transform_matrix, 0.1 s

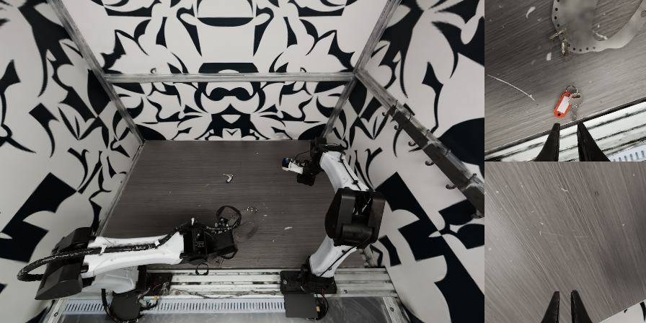R 380 -330 125, 20 13 -97, 89 -44 12, 13. L 93 41 74, 17 -8 -98, -38 -92 1, 20. Camera -54 -53 802, 63 -1 -78, -1 -100 1
right matrix: 0.409 0.891 0.198 0.380 0.891 -0.437 0.126 -0.330 0.199 0.125 -0.972 0.125; gripper: 0.013
left matrix: 0.907 -0.384 0.174 0.093 -0.375 -0.923 -0.083 0.041 0.192 0.010 -0.981 0.074; gripper: 0.020

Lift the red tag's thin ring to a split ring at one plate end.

right matrix: 0.345 0.937 0.057 0.350 0.917 -0.349 0.193 -0.319 0.201 -0.014 -0.979 0.122
left matrix: 0.928 -0.352 0.124 0.078 -0.350 -0.936 -0.039 0.047 0.130 -0.007 -0.991 0.051
